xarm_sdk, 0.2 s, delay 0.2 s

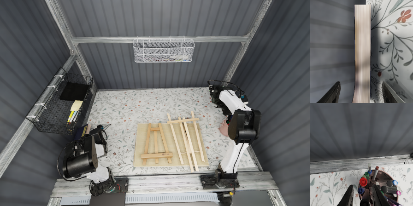R 355 -461 181, -9 -80 -59, -99 11 0, 28. L 254 499 45, 40 80 -45, 1 -50 -87, 60. Camera -130 55 876, 64 -1 -77, -3 -100 -1
right.set_servo_cartesian([354.7, -460.6, 181.1, -179.9, -53.8, -96.3])
right.set_gripper_position(259)
left.set_servo_cartesian([254.2, 498.6, 44.8, -117.5, -12.0, -20.8])
left.set_gripper_position(557)

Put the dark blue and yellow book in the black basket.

right.set_servo_cartesian([354.7, -460.6, 181.2, -179.9, -53.9, -96.3])
right.set_gripper_position(254)
left.set_servo_cartesian([265.4, 517.0, 42.8, -114.8, -11.3, -22.1])
left.set_gripper_position(565)
